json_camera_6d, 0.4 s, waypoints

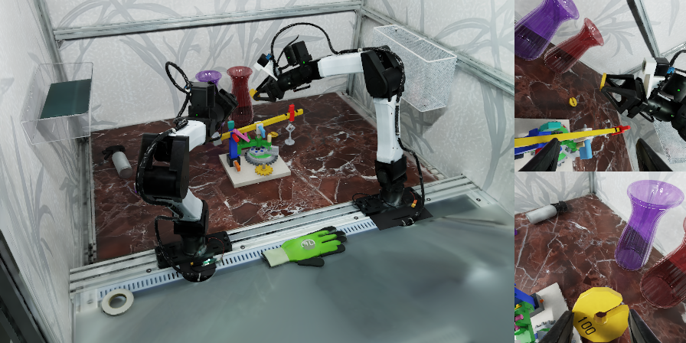R 3 -269 1453, -85 28 44, 20 -60 78, 47. L -95 -200 1276, 28 -38 88, 60 -65 -47, 66. Camera 861, 0 -80 -60
{"right": {"position": [0.003, -0.269, 1.453], "rotation": [-0.483, -0.749, -0.454, 0.200, -0.599, 0.776], "gripper": 0.047}, "left": {"position": [-0.095, -0.200, 1.276], "rotation": [-0.746, -0.664, -0.044, 0.603, -0.646, -0.469], "gripper": 0.066}}

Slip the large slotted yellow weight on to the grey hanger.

{"right": {"position": [-0.002, -0.295, 1.363], "rotation": [-0.187, -0.787, -0.588, 0.122, -0.612, 0.781], "gripper": 0.002}, "left": {"position": [-0.079, -0.219, 1.275], "rotation": [-0.887, -0.461, 0.019, 0.380, -0.752, -0.538], "gripper": 0.067}}
